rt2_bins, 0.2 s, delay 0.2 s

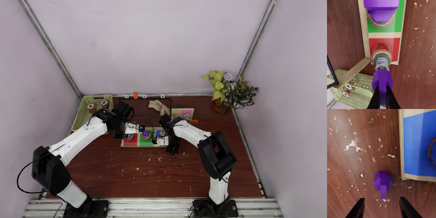R 282 -115 60, 0 0 -100, 99 -17 0, 50. L 329 144 173, 34 0 -94, -94 1 -34, 8. Camera -112 -68 900, 63 0 -77, -1 -100 -1

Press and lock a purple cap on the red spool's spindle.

0 128 128 128 128 128 128 117 128 127 128 128 128 128 255
